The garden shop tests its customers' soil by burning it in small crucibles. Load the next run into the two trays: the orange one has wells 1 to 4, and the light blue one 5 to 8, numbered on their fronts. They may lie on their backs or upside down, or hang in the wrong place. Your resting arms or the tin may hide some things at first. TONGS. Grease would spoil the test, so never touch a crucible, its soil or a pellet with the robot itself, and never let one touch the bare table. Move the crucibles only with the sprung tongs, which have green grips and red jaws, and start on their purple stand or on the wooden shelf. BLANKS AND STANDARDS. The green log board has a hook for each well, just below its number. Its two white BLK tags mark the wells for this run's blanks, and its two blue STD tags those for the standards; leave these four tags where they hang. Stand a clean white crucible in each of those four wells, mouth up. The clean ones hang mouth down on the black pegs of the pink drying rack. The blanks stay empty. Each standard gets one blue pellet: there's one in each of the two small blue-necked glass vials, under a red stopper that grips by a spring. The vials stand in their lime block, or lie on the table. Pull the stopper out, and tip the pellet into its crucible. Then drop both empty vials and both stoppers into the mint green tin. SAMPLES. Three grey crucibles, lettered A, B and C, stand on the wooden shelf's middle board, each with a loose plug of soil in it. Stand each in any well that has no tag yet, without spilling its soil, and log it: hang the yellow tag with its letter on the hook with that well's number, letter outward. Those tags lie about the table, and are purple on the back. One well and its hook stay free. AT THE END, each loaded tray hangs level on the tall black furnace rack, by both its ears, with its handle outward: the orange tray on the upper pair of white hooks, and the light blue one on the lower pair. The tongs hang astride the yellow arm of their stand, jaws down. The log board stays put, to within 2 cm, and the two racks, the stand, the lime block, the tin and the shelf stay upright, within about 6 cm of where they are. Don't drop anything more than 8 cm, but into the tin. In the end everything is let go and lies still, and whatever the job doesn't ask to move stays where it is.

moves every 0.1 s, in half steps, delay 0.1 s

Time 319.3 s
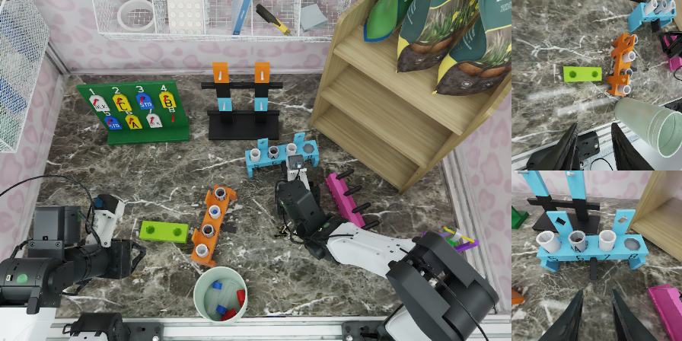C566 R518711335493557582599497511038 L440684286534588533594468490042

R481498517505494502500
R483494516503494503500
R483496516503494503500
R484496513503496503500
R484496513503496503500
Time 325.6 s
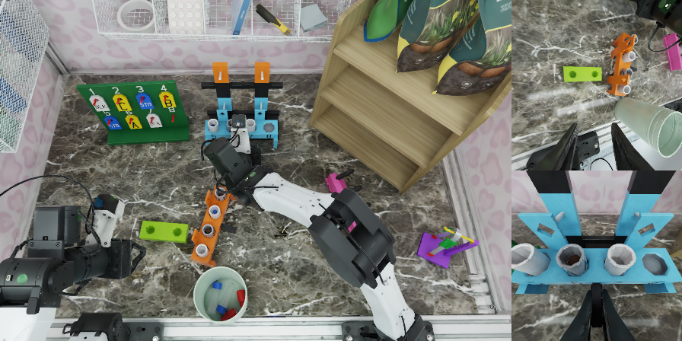C566 R487709361505556583600496497013 L440684286534588533594468490042

R502494499
R500494500
R500494500
R500494500
R500494500
R500494500
R500494500
R500494500
R500494500
R500496500
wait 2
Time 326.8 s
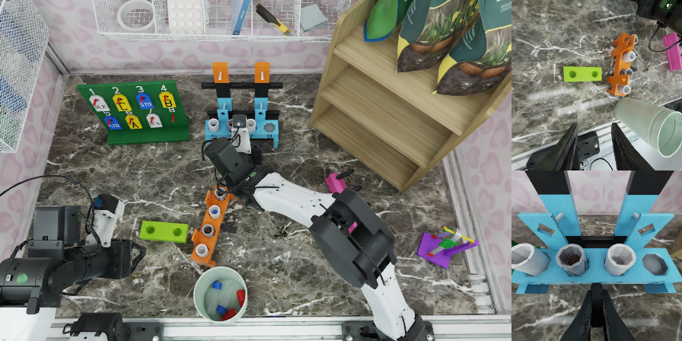C566 R487708361505556583600497497013 L440684286534588533594468490042

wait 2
R502500504
R505500507
R506500510
R505500513
R502500510
R498500505
R494500502
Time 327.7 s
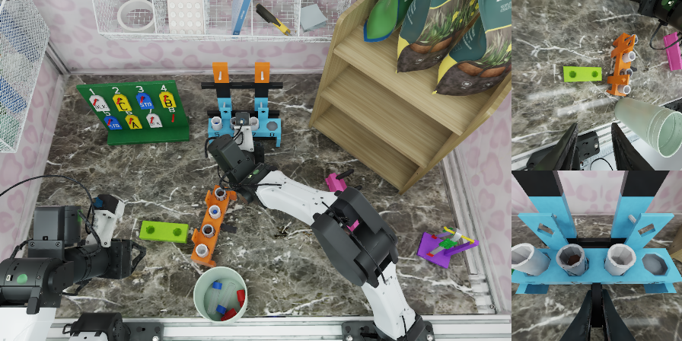C566 R488708362505556583600496496013 L440684286534588533594468490042

R493498503
R494498502
R494498502
R494498502
R494498502
R494498502
R494498502
R494500502
R496502502
R500506500
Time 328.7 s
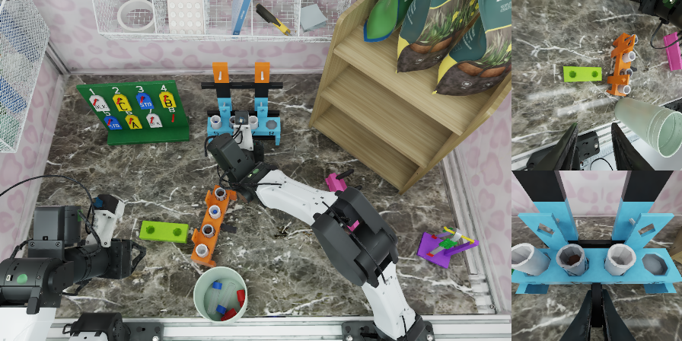C566 R488707363505555583600497496013 L440684286534588533594468490042

R500508500
R500508500
R500508500
R500508500
R500508500
R500506500
R500506500
R500506500
R500506500
R502506499
R502506499
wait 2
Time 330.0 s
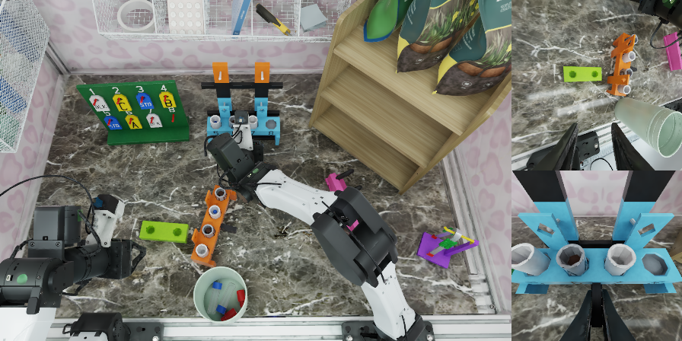C566 R488708363505556583600497496013 L440684286534588533594468490042

hold
R498504496
R496504495
R494504496
R494504496
R496500495
R496496495
R494494496
R495494498
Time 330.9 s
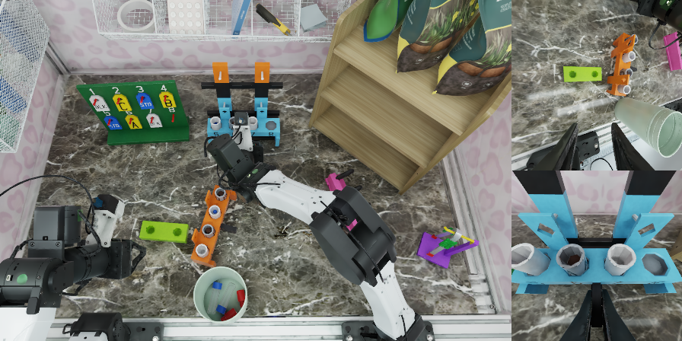C566 R488709363505556583600496496013 L440684286534588533594468490042

R494494496
R497496497
R498498496
hold
R504498500
R504498500
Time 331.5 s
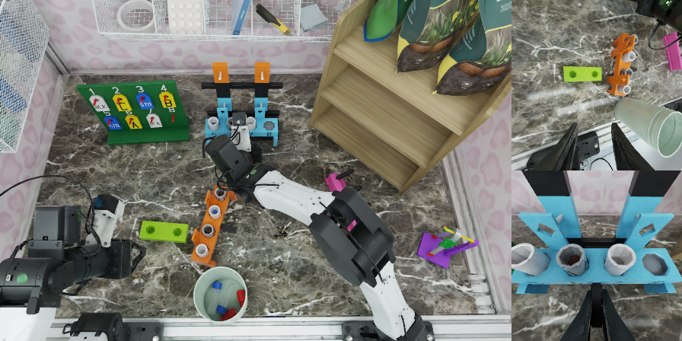C566 R487709362504556583600497497013 L440684286534588533594468490042

R504498500
R503498501
hold
hold
hold
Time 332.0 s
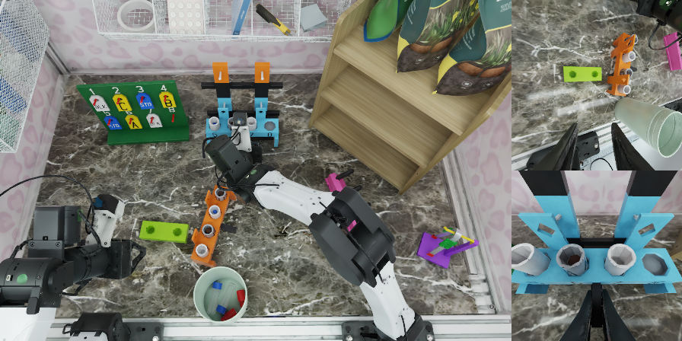C566 R487708362505556583600496496013 L440684286534588533594468490042

R503498503
R505498507
R506500508
R506500510
R506502515
R503504518
R504506520
R506512519
R508514514
R508514514
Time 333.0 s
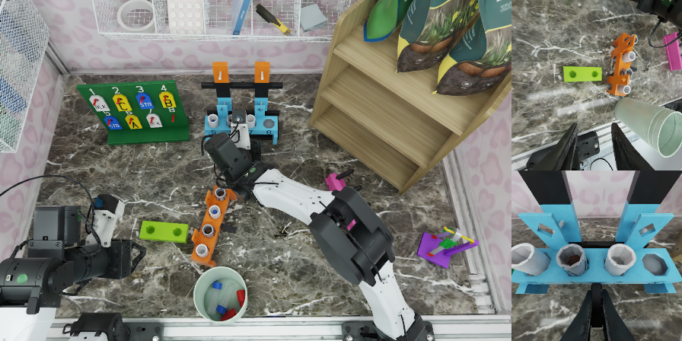C566 R486707363505555583600497496013 L440684286534588533594468490042

R508512514
R508512514
R508514514
R507512512
R507512512
R507512512
R508510510
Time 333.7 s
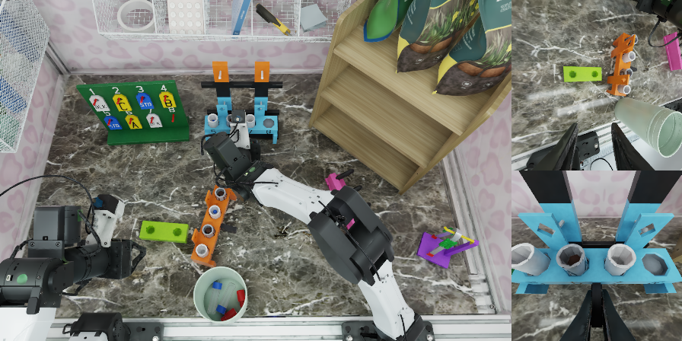C566 R486707364505555583600497496013 L440684286534588533594468490042

R508510510
R508510510
R508510508
R506510508
R508510508
R506508504
R504506500
R502504495
R501502491
R498500486
R499496481500500500490
R501498482
R501500482
R504502483
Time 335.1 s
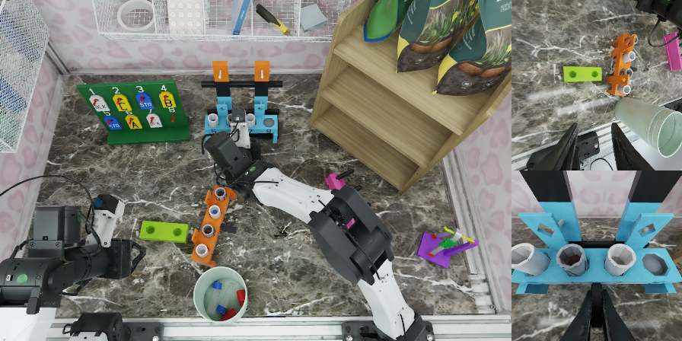C566 R486708364505555583600496497013 L440684286534588533594468490042

R505502487
R505500487
R502496488
R502494488
R500492489
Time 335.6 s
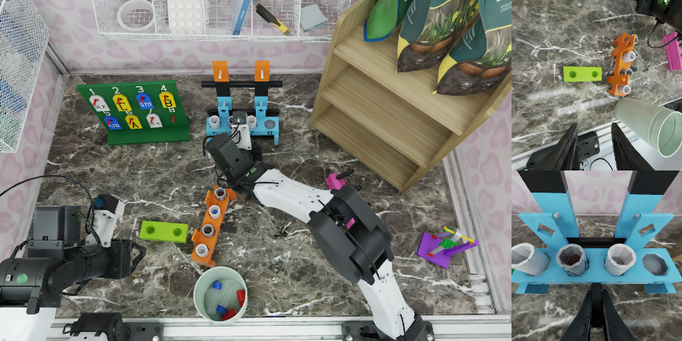C566 R487709364505556583600496496013 L440684286534588533594467490042

R500492489
R499494487
R500492489
R497486493
R497480497
R496476500504502505490
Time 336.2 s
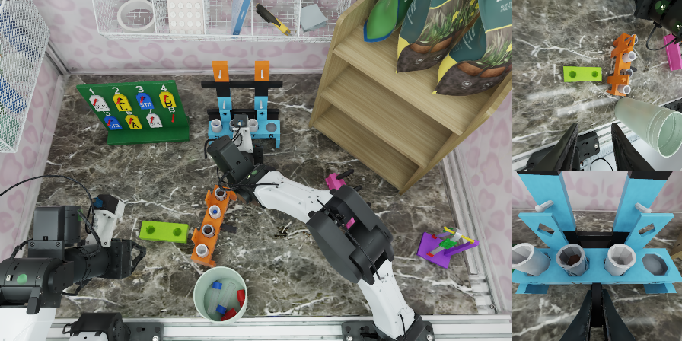C566 R488712363506557582600494497013 L440684286534588533594467490042

R497478499504502505490
R497484499
R497492499
hold
R498504496
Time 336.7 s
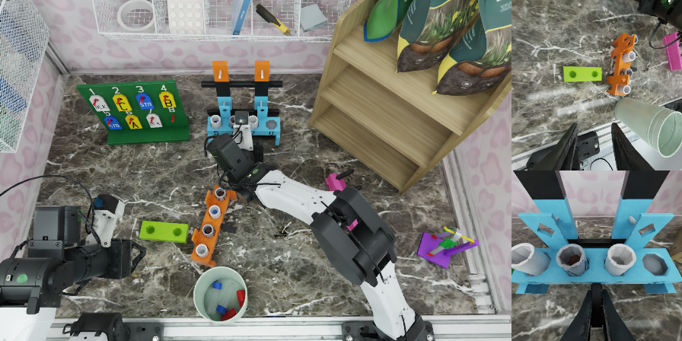C566 R488708363505555583600497496013 L440684286534588533594467490042

R499506498
R499506498
R502506499
R502504499
R502504499
R502504499
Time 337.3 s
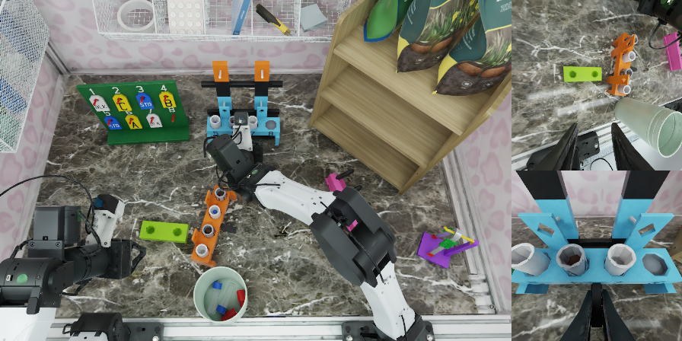C566 R488708363505555584600497496013 L440684286534588533594467490042

R502504499
R502504499
R502504499
R500504500
hold
